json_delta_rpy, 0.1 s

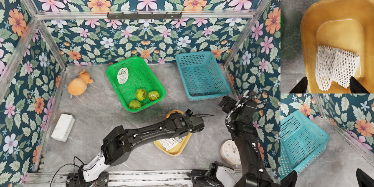R 321 -427 195, 78 -34 -52, -52 -81 -25, 94. L 218 -120 122, 37 -4 -93, -64 -74 -22, 67. Camera -87 50 965, 53 -1 -85, -2 -100 0

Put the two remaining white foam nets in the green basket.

{"left": {"position": {"x": 0.5, "y": 3.7, "z": -19.0}, "rotation": {"roll": 0.5, "pitch": 0.2, "yaw": -0.2}, "grip": 0.71}}
